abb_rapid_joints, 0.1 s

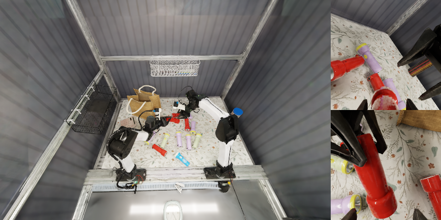R joints 21 116 106 -62 -34 -54, 386 -48 172, 3 62 -78, 99 -12 -6, 55. L joints -28 99 37 53 25 -41, 373 34 157, 61 -78 -14, -51 -52 69, 37. Camera -133 62 875, 63 0 -77, -2 -100 -1
T_ROB_R: MoveAbsJ [21.1,115.6,105.8,-61.7,-34.1,-54.3], vmax, fine, tool0;
T_ROB_R: g_MoveTo 54.8;
T_ROB_L: MoveAbsJ [-27.6,99.0,37.4,53.0,24.7,-40.6], vmax, fine, tool0;
T_ROB_L: g_MoveTo 36.9;

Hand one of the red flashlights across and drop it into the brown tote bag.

T_ROB_R: MoveAbsJ [20.9,105.7,93.3,-51.7,-20.7,-26.9], vmax, fine, tool0;
T_ROB_R: g_MoveTo 55.0;
T_ROB_L: MoveAbsJ [-25.0,85.6,41.4,27.9,16.2,-33.7], vmax, fine, tool0;
T_ROB_L: g_MoveTo 18.7;
